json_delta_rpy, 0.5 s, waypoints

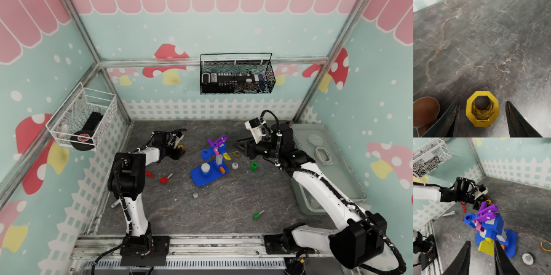R 327 -87 291, 48 79 -37, 70 -60 -39, 27. L 475 200 40, 56 -43 -71, -60 -80 2, 57. Camera -115 47 883, 63 -1 -78, -1 -100 0

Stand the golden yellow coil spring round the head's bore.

{"right": {"position": {"x": 0.0, "y": 0.1, "z": 0.3}, "rotation": {"roll": 0.0, "pitch": -0.1, "yaw": 0.0}}, "left": {"position": {"x": 6.7, "y": -1.8, "z": 7.6}, "rotation": {"roll": 0.6, "pitch": -1.5, "yaw": 0.5}, "grip": 0.59}}
